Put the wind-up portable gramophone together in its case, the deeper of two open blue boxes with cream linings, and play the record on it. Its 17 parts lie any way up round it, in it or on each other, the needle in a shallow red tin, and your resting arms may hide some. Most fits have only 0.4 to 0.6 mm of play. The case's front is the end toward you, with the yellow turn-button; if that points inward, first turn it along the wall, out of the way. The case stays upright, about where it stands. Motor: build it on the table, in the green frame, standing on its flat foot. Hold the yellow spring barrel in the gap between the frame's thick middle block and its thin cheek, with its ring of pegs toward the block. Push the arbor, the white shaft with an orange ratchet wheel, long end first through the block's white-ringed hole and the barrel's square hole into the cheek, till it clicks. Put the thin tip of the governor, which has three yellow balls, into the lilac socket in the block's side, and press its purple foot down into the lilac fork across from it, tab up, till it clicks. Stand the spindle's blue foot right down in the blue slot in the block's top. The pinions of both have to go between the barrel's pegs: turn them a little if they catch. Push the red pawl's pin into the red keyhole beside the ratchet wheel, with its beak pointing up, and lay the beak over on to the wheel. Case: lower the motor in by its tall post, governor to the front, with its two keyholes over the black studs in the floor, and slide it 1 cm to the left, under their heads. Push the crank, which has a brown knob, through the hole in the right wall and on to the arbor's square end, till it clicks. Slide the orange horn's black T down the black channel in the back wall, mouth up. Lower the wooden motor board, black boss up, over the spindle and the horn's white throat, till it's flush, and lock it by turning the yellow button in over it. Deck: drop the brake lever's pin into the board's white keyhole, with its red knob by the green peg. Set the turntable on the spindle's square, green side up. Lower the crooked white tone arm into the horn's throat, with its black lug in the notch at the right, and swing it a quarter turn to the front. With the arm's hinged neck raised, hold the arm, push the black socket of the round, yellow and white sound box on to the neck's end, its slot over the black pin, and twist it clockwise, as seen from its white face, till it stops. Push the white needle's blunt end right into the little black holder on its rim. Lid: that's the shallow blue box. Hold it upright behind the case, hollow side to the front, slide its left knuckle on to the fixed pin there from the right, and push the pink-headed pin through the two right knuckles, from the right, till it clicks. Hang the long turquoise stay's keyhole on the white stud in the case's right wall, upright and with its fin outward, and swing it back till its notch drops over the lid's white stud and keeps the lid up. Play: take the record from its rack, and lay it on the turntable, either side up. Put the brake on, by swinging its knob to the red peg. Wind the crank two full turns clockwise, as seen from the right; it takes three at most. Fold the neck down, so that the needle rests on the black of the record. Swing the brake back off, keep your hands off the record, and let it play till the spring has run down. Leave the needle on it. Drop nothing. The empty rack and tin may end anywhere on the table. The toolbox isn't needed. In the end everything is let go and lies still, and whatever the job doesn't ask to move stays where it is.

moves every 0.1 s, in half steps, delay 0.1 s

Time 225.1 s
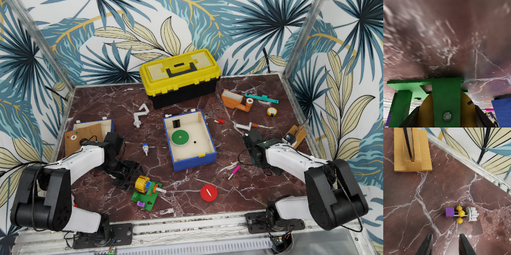C556 R590705353568568528556477421032 L448712331552584490528494596059

R521528510
R513522517501494506500
R508520521501494506500
R511524517501496506500
